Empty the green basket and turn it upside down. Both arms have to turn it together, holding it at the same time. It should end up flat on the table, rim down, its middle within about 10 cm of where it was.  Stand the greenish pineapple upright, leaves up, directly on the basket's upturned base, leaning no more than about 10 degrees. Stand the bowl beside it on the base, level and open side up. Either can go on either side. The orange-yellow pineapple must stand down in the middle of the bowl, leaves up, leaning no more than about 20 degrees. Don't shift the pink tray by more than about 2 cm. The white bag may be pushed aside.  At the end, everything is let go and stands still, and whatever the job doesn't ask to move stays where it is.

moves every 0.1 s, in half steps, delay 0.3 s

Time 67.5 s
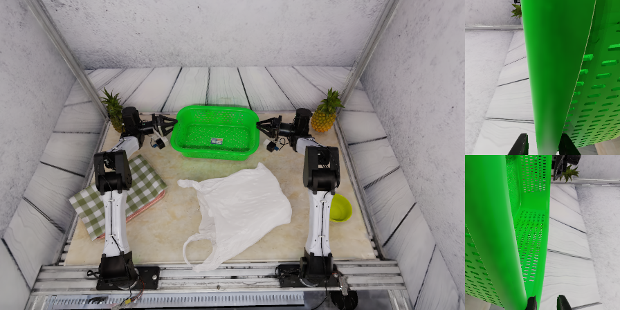C557 R527697425405511529489401501018 L442704431597506523495600498021

R496520495493500500495 L502494501500500500494
R495516497494500501495 L500496500500500500495
R495514497 L500496500500500500495
R497508498 L500496500500500500495
R495508497 L500496500500500500506
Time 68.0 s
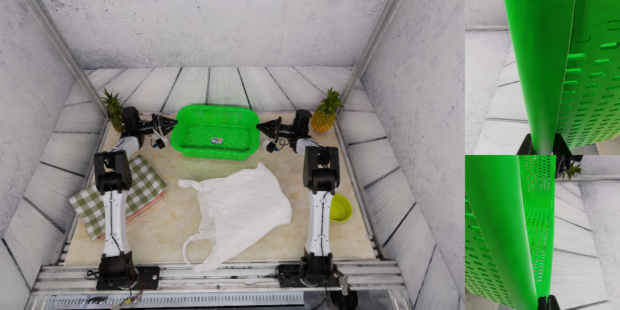C557 R527700425405512530489401504002 L442704432597505523495600499012

R495508497 L500496500
R495508497
R495508497
R495508497
R495508497
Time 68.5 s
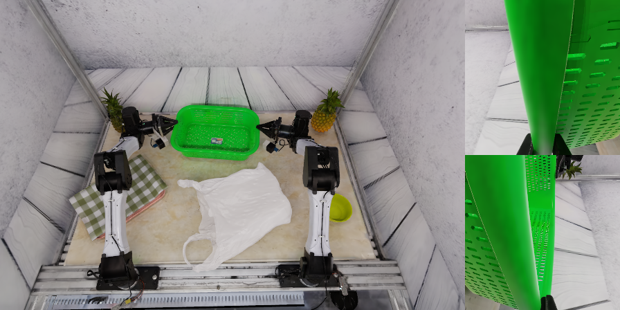C557 R527700425405512530489401505000 L442704432597505523495600499012

R495508497
R495508497
R495508497
R495508497
R495508497
R495508497
R495508497
R495508497
R495508497
R513506492
R532504486
R540514481498498499528
R545522478498498499528
R544534479494500498539
R540558481486502500522
R534564487481504499513
R525570488478506500500
R503514502 L499496502
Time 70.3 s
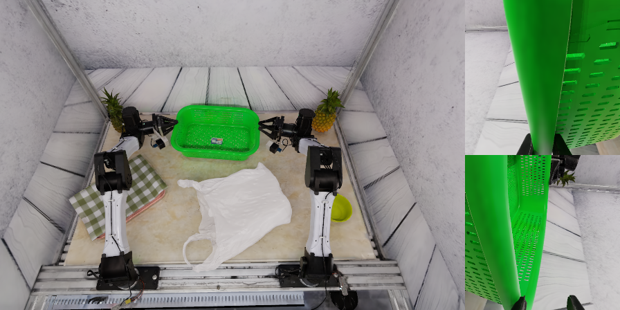C557 R530695423404509528489401495040 L442704432597505523495600499012

R490454515518500498500 L499496502
R481436524526500498500 L499496502
R478434524524500500500 L499496502
R482434526524500500500 L499496502
R489436526524500500500 L499496502
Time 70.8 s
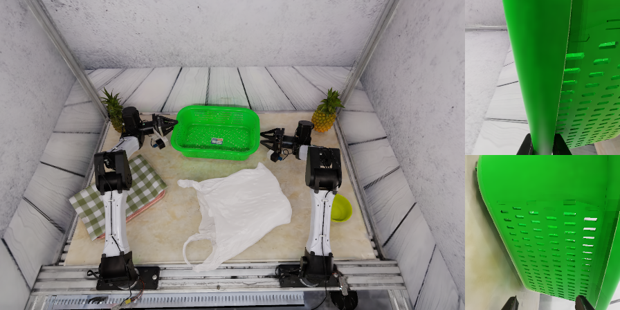C557 R532713420405515528489402517047 L442704431597506523495600498012

R496438527524502500500 L499496502
R497440525524502500500 L499496502
R494440523524500500500
R490440522524500500500
R491438520524498500500
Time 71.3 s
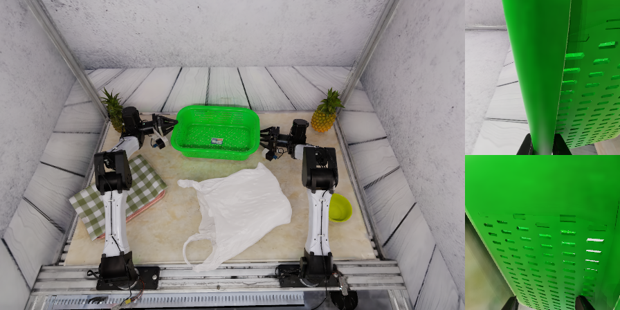C557 R527713422405516528488402516047 L442704432597506523495600498012

R493438517523498502500
R494438515523496502500
R494436513523496502500
R494436513526496501495
R494436513526496501495
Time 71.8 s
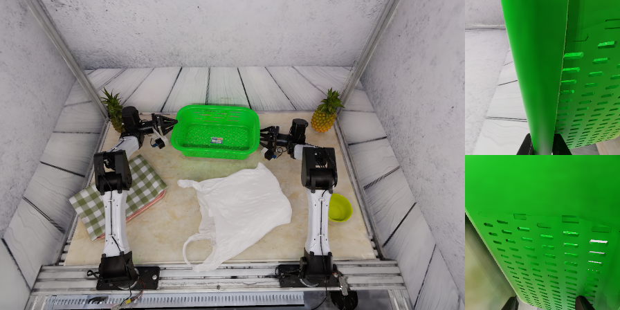C557 R527713423406516530488402517047 L441704432597506524495600498012

R495440511523496502493
R494448508519496501493
R496458502514496500493 L504500498
R496468499509496501493 L504502498
R495474497507496500493 L504502498
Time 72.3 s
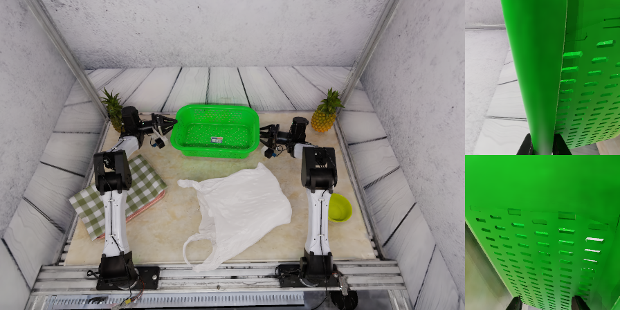C557 R527710424406515530488401511040 L441704432597506524495600498012

R495476497504498501493 L504502498
R496480495504498501493 L504502498
R496484495503498499493 L504502498
R498494496500498500493 L504502498
R498504496497500501493 L504502498
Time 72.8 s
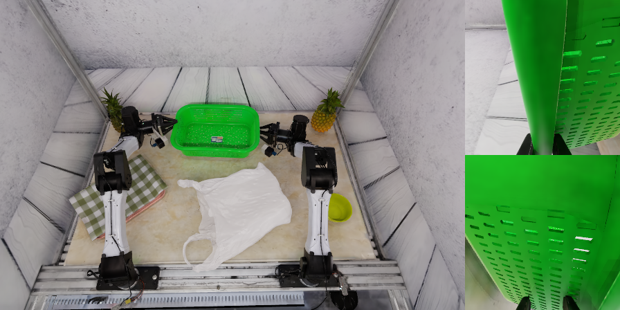C557 R526707425406513530488401507027 L441703432597505524495600498012

R497510498497500501493 L504502498
R497512498497500501493 L504502498
R498512499496500499494
R499514497496500499495
R499514497496500499495
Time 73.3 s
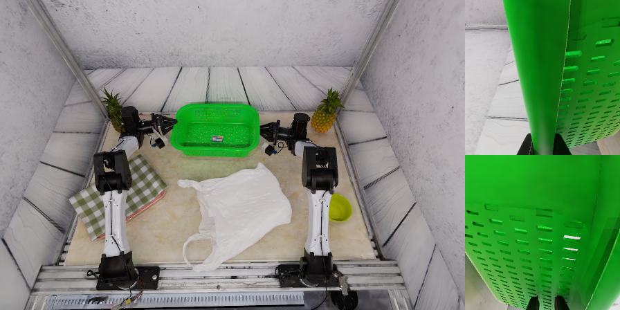C557 R526704425405512530489401504014 L441703432597505524495600499012

R499512497496500499495
R498512499
R500512500
R500510500
R500508500
